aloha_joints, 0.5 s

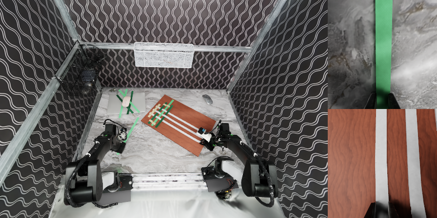R joints -9 57 19 -32 -29 -54, 190 -253 26, 36 44 -83, 76 -65 -1, 14. L joints -1 70 29 -34 7 25, 213 283 16, 23 -11 -97, -44 -90 0, 14. Camera -142 83 885, 59 -11 -80, -12 -99 4
[-0.020, 1.227, 0.502, -0.598, 0.113, 0.431, 0.15, -0.166, 0.999, 0.330, -0.565, -0.511, -0.935, 0.16]

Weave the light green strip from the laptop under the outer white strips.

[0.012, 0.770, 0.484, -0.715, 0.274, 0.401, 0.08, -0.165, 0.999, 0.330, -0.566, -0.511, -0.935, 0.10]
